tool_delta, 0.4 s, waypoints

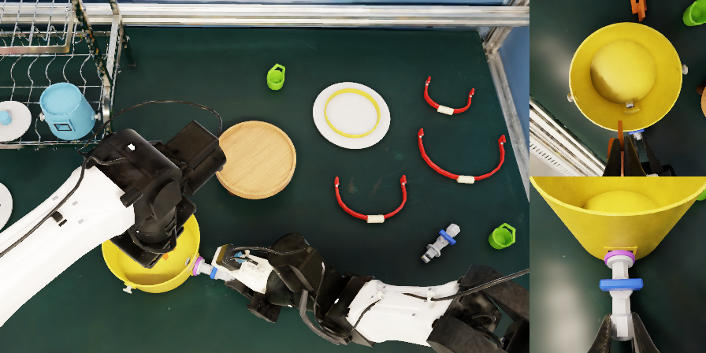R -10 833 207, -73 64 26, 33 0 94, 19. L -123 700 232, -10 99 7, 58 1 81, 4. Camera 866, 4 90 43, 100 -5 0

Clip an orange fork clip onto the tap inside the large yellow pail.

R500502499500500500487 L495518507504510466496
